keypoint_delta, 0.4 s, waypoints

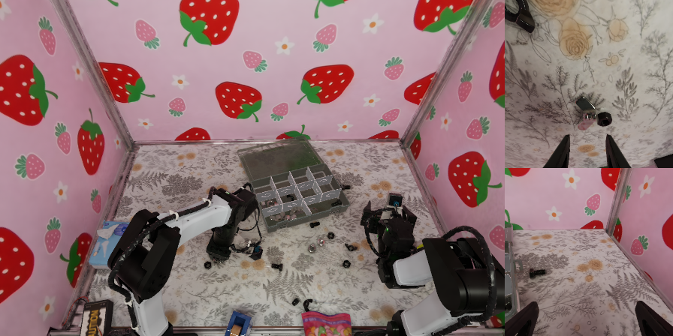R 398 785 484, 29 22 93, 96 -12 -27, 96. L -114 839 366, -22 98 -4, -27 -10 -96, 36. Camera 900, -2 77 64, 100 2 0

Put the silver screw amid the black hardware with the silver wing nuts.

R500500500 L489542501495499505502501493
